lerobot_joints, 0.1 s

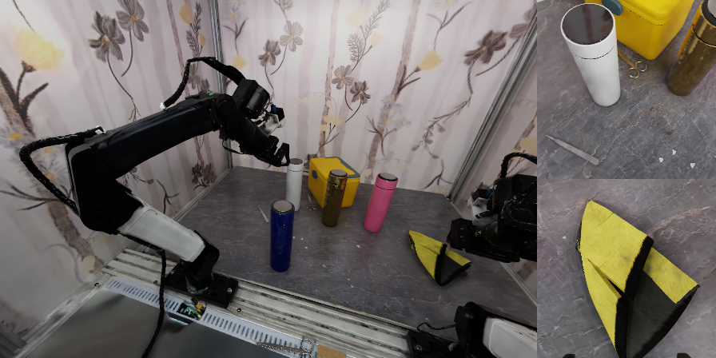R joints -8 36 35 -47 1 0, 211 -334 155, 65 -10 -75, -15 -99 0, 50. L joints -26 59 72 -56 0 -1, 260 175 303, 67 -32 -67, -44 -90 -1, 100. Camera -283 25 536, 84 25 -48, 29 -96 0
{"right_j1.pos": -8.3, "right_j2.pos": 36.1, "right_j3.pos": 34.6, "right_j4.pos": -46.9, "right_j5.pos": 0.6, "right_j6.pos": 0.1, "right_grip.pos": 49, "left_j1.pos": -26.1, "left_j2.pos": 59.1, "left_j3.pos": 72.4, "left_j4.pos": -55.5, "left_j5.pos": 0.3, "left_j6.pos": -1.4, "left_grip.pos": 99}

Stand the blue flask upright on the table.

{"right_j1.pos": -8.3, "right_j2.pos": 36.1, "right_j3.pos": 34.6, "right_j4.pos": -46.9, "right_j5.pos": 0.6, "right_j6.pos": 0.1, "right_grip.pos": 50, "left_j1.pos": -30.4, "left_j2.pos": 53.7, "left_j3.pos": 76.2, "left_j4.pos": -65.7, "left_j5.pos": 1.6, "left_j6.pos": -0.6, "left_grip.pos": 99}
